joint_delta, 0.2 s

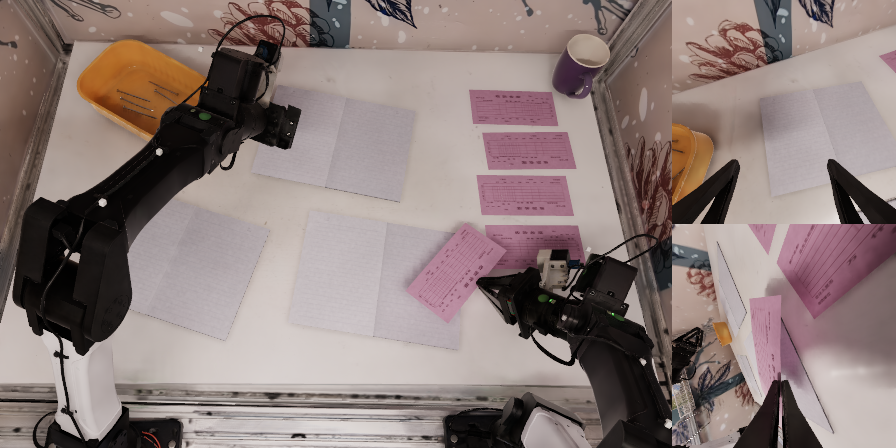R joints -26 64 22 -27 -46 32, 230 -279 59, 54 55 -64, -49 -41 -77, 1. L joints -23 120 96 -20 0 0, 521 74 128, 64 -28 -71, -40 -92 0, 85. Camera -1 -3 854, 39 -4 -92, -2 -100 3

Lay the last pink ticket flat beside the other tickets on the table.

R435437486434540510499 L500503500500500499501
